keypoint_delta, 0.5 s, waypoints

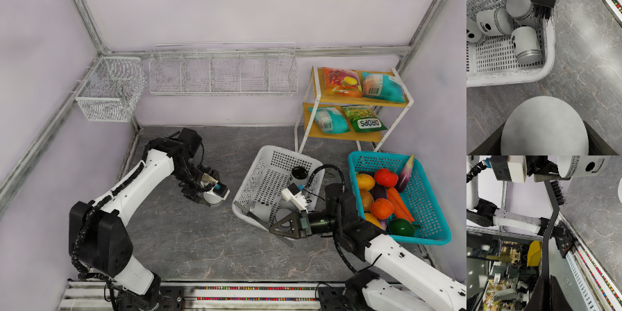R 102 636 257, -98 17 -8, 14 95 28, 8. L -76 670 389, 50 87 -4, -50 25 -83, 65. Camera 852, -1 78 63, 100 2 0

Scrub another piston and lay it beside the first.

R552507480500507522498491517 L497506523465512528442530510
